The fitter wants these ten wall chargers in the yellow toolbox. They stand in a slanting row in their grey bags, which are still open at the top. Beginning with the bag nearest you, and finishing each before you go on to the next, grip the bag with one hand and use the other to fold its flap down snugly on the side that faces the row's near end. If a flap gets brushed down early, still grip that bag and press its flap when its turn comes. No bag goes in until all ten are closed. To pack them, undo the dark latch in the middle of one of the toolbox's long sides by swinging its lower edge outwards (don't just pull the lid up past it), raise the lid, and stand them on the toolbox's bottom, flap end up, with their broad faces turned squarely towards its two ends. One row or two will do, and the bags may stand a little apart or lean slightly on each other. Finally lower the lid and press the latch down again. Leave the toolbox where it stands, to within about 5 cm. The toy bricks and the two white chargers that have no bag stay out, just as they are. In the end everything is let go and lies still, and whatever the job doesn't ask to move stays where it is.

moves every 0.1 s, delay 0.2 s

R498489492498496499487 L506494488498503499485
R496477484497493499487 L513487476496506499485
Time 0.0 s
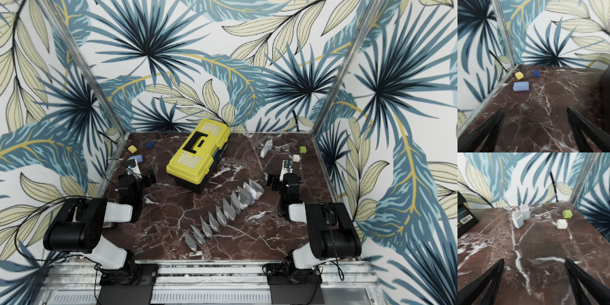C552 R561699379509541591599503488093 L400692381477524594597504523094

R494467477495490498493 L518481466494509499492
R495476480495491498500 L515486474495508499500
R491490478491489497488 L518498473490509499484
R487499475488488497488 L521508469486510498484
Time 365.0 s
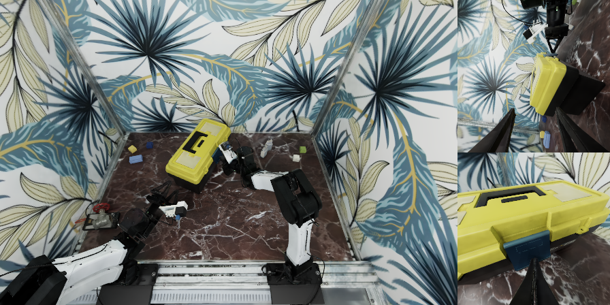C552 R489693395437539567573501569000 L447677348542500591525596489062

hold
R496500501
R493501502
R494501502
R494503502
R494504502
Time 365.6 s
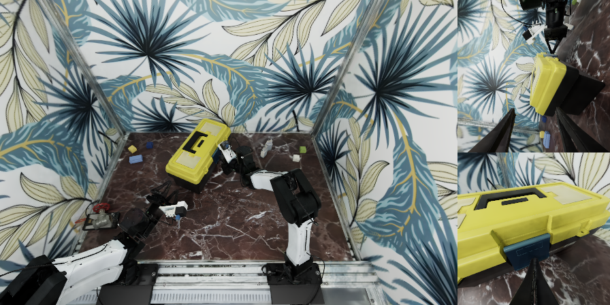C552 R488692396437539567573500569000 L447677348542500591525596489062

R494506502
R494508501
R494506499
R494503499
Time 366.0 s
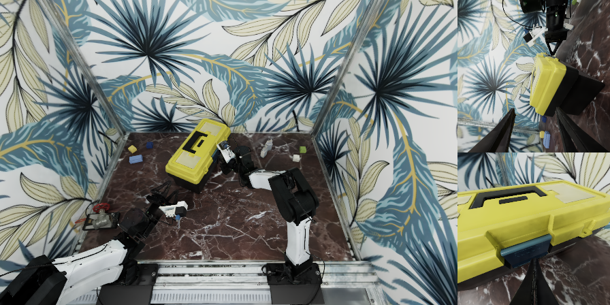C552 R487694397437539567573500568000 L447677348542500591525596489062

R494499498
R494498498
R495498498
R495498498
R495498498
R495498498
R496498498
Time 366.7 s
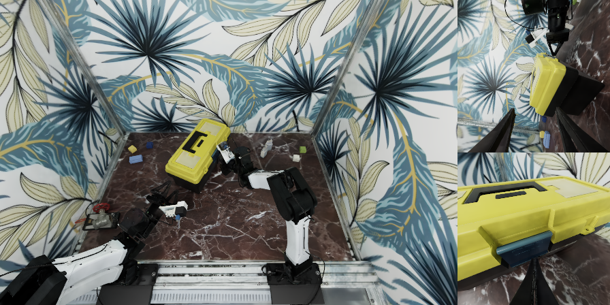C552 R487695397438540567573500568000 L447677348542500591525596489062

R497498498
R497499498
R498499499
R498499499
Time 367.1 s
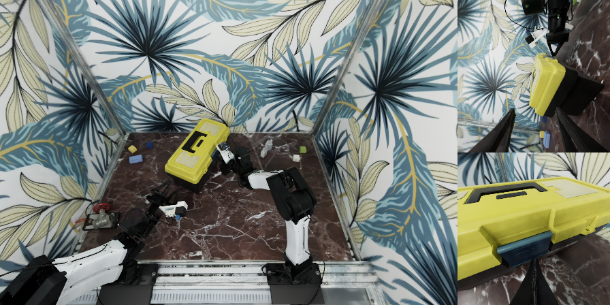C552 R487695397437539567573500568000 L447677348542500591525596489062

R498499499
R499499499
R499499499
R499499499
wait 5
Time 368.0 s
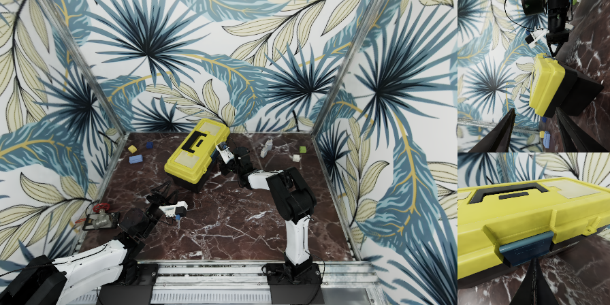C552 R486695397437539567573500569000 L447677348542500591525596489062

R513494495500500500514
R526488489500500500507
R536484485
R549469484501502499512
R558459488501505498516
R561457486499505497528
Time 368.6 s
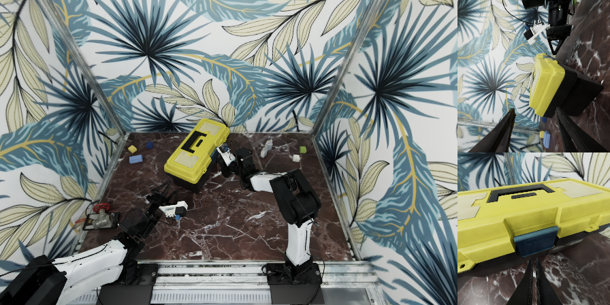C552 R488692392432538563569502572008 L447677348542500591525596489062

R559461482497504496520
R544485485494504494510
R530508488492504493500
R520524493491504493500
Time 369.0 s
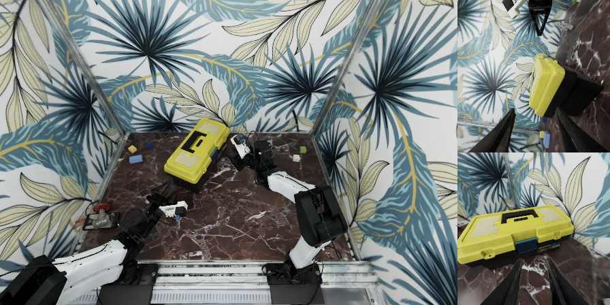C552 R502671389432530567570499571039 L447677348542500591525596489062

R517525496492504494500
R517521498494505495500
R518519499494505495500
R515516499495505495500
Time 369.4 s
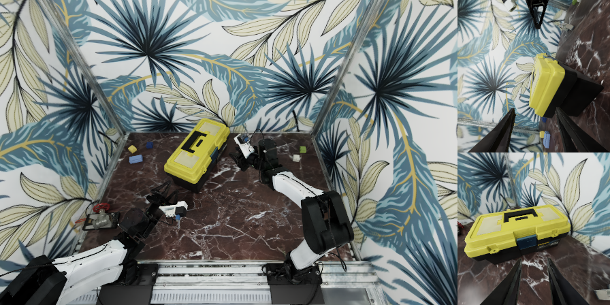C552 R504670386432533565569501572039 L447677348542500591525596489062

R512508501498505497500
R508502502500504498500
R505497501
R502494502
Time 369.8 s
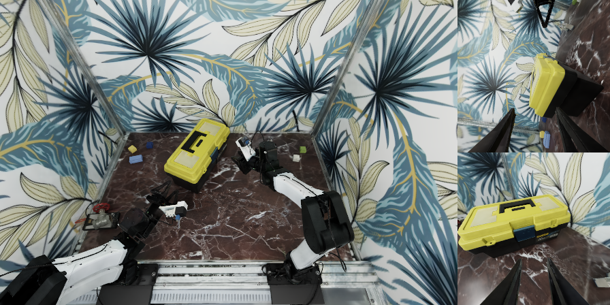C552 R507676385435539565571502570039 L447677348542500591525596489062

R501494501
R499497501
R499498501
R499498501
